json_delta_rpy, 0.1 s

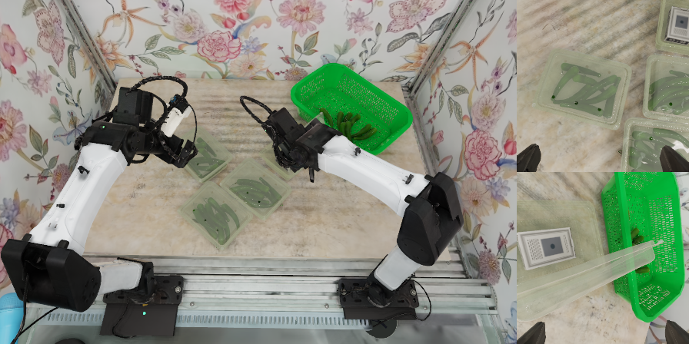R 350 -119 197, 67 -25 -69, 40 -66 63, 89. L 318 211 230, 51 -33 -80, -55 -84 -1, 90. Camera -148 13 885, 51 0 -86, 1 -100 1

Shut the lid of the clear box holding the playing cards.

{"right": {"position": {"x": 8.5, "y": 7.5, "z": -3.6}, "rotation": {"roll": 0.3, "pitch": 0.5, "yaw": 0.1}, "grip": 0.96}}
